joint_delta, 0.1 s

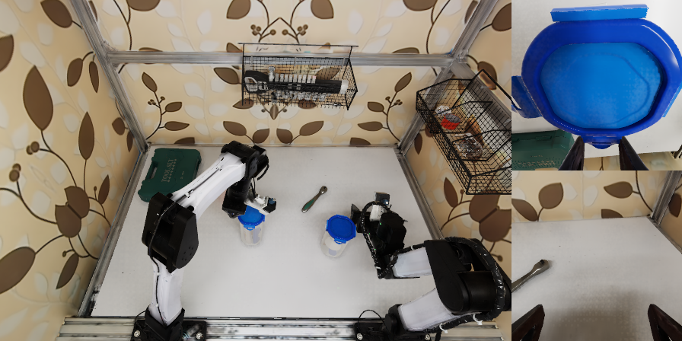R joints 3 89 14 54 7 3, 363 -305 93, 94 -7 -34, -8 -100 -1, 95. L joints -32 114 105 -87 -9 65, 316 138 153, 1 17 -98, -99 14 1, 33. Camera -134 67 885, 64 1 -77, 1 -100 0

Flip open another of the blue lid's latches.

L492508504508493507517
